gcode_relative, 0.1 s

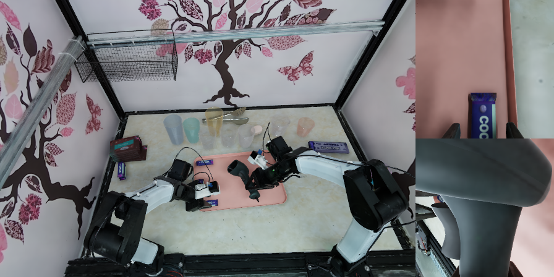R 262 -41 73, -13 69 -71, 27 -67 -69, 34. L 221 127 39, 7 -65 -76, -100 -9 -1, 39. Camera -120 76 886, 60 5 -79, 2 -100 -5

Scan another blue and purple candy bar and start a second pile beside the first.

T1 G91 G1 X0.0 Y0.0 Z0.0 A0.0 B0.0 C0.0 S0.0
T2 G91 G1 X0.0 Y0.0 Z0.0 A0.0 B0.0 C0.0 S39.5
